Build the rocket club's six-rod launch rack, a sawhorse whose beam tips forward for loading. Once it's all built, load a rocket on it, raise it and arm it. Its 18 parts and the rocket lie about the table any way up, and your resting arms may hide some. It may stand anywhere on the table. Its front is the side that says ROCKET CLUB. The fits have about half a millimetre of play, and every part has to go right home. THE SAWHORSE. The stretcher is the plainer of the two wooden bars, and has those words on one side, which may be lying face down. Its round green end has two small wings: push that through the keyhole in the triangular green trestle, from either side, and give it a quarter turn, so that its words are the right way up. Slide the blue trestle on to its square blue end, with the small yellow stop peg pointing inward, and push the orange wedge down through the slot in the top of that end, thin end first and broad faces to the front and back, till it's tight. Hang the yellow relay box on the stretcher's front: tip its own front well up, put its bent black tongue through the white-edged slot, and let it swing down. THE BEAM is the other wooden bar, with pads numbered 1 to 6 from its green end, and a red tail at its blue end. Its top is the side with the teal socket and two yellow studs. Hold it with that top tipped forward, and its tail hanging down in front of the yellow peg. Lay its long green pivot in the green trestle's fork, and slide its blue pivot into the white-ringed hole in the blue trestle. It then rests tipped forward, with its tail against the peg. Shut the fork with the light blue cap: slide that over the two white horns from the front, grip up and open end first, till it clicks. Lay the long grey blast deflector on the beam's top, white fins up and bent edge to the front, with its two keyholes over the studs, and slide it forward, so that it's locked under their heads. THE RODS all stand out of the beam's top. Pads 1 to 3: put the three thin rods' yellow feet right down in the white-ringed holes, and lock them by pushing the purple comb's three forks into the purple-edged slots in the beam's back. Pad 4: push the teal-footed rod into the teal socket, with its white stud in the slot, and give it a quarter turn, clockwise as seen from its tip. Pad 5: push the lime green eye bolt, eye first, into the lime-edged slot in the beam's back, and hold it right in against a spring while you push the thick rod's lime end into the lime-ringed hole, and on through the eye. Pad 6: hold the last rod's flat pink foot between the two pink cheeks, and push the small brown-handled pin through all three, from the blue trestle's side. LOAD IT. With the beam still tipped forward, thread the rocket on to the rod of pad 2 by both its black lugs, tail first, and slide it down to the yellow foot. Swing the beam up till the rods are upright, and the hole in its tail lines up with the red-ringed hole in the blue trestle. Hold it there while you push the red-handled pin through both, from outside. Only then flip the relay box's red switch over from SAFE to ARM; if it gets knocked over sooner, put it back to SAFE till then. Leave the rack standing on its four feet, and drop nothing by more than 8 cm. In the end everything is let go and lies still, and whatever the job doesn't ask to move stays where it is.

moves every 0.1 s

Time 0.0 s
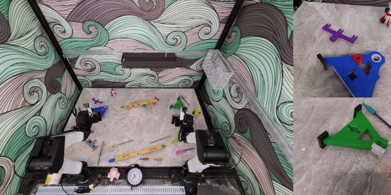C549 R566699382500544590600502499094 L404692383484544588599502517094

R507501505498494499494 L513501492497506502500
R513502509496489498494 L526503484495511503500
R515502512495487497500 L531503480494513504500
R511501515495482496494 L534503476493515505492
R507503514494478496494 L535506474491516506492
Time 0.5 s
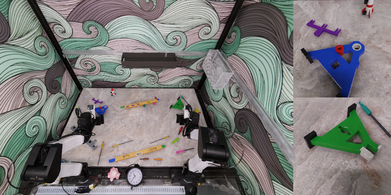C549 R573700386494548587600499508085 L413691378494547588600506504089

R504504511494479497500 L531508476491515506495
R506505510493479497494 L532510474490516506495
R505507509492477497494 L533512472489516507500
R504506509493479498500 L530512473490515506500
R505507507493478498494 L531511472490515507500
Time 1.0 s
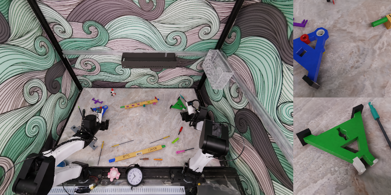C549 R580700392479555581596496528077 L427692370509555583598511483083

R505508506492478498494 L531512471489516507500
R504508505492479499500 L528510474490514507500
R505507505492479499494 L528508474490514507492
R505508503491478499494 L530504475491515507492
R504508502492480499500 L528500479493514506495
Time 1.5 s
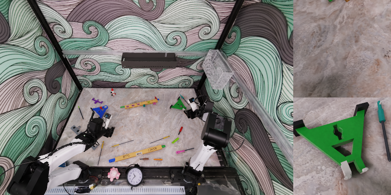C549 R586701398466563570587493548068 L440697359521566572591514461075

R505509502492479500494 L529497480494514505495
R505510500491478500494 L530497479494514506495
R504509500491480501500 L528497480494513505500
R505508498490480501494 L529497480494513505500
R504508497489479501494 L529500478493514506500
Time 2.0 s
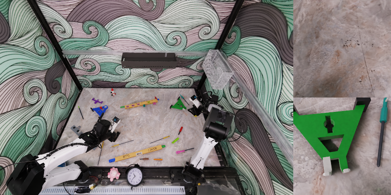C549 R593703404457570557575493566059 L452697350530573561581514443071

R503507497490481502500 L528501480493513506500
R496507491492487504500 L529501478493513506492
R490507484493492506500 L530501477492514506492
R488504486495495506500 L528500479493513505495
R491502491497497505500 L529500479493513505495
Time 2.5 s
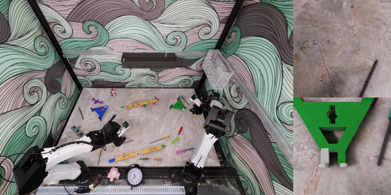C549 R595704404452574547566495575057 L465699341536580548567514427062

R492501494498497505500 L531501476492514506495
R493501495498498505500 L529500478493513505500
R494501496498498505500 L530500477492514505500
R496501498499499503500 L530501476492515505500
L528501478492514505500
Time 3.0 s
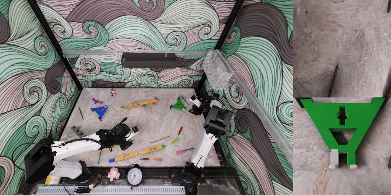C549 R593705403448573544565500576057 L476700334538586535554511416059

L529501475492515505492
L528501476492515506492
L528501476492515506495
L518500483494510504500
L513501484495509504495
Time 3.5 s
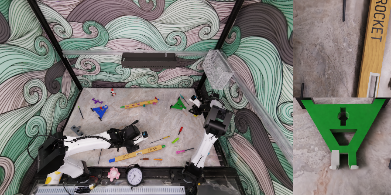C549 R593705403448573544565500576057 L488701326538590520537505407050

L511500485495508504500
L513500486496508504500
L512500487496508503500
L509500489496507503500
L508500490497506503500
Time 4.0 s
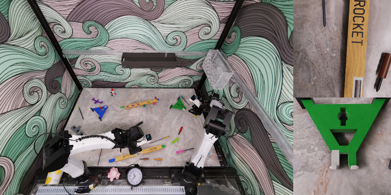C549 R593705403448573544565500576057 L492701322537592514530503405047

L508499491497506502500
L508499490497506502500
L508499491497506502500
L506499493497504502500
L503499494498503502500
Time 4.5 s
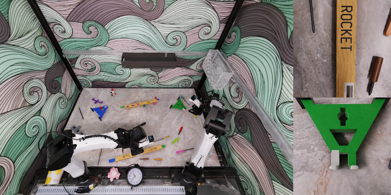C549 R593705403448573544565500576057 L495702320536593511526501403047

L501499495498502502500
L501499496499502502500
L501498496
L502498497
L501499497
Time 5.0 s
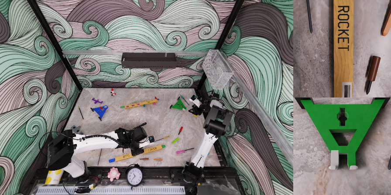C549 R593705403448573545565500576057 L496701320536593510525501403047

hold
L499501498
hold
hold
hold
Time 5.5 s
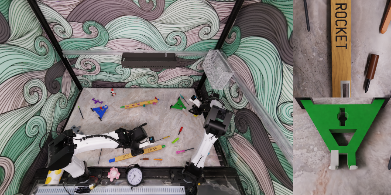C549 R593705403448573545565500576057 L495701319534593509524500403047

hold
R492508508498500498500 L505512503
R485515513496500496500 L508522504500499499500
R486516514496500496500 L509523505
R484521513496500497500 L509523504
R488522510497501499500 L508521503
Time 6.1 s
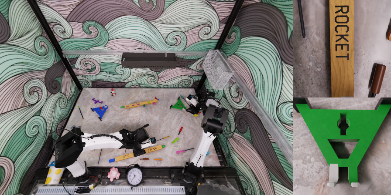C549 R588708407450575543564499577057 L498708320534594509524500403047

R492521509 L507522502
R494517506 L504517501
R493516505 L503514501
R492516504 L503512501
R491517503 L502514501
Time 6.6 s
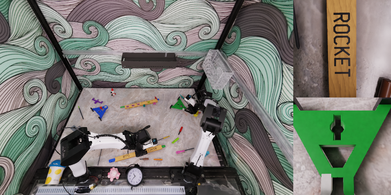C549 R587711410451575544565498576057 L501712321535593509523500403047

R491517503 L500515500
R491517502 L500515500
R491517502 L500514500
R492516501 L500513500
R493514500 L498511500
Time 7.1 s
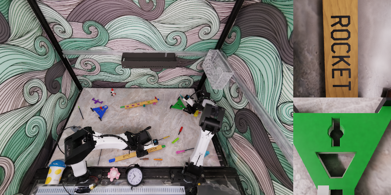C549 R586714411451575544565498576057 L502716321535593509523500403047

R494512498 L497508500
R495511497 L496507500
R495511497 L496507499
R495511497 L496507499
R495510496 L495507499
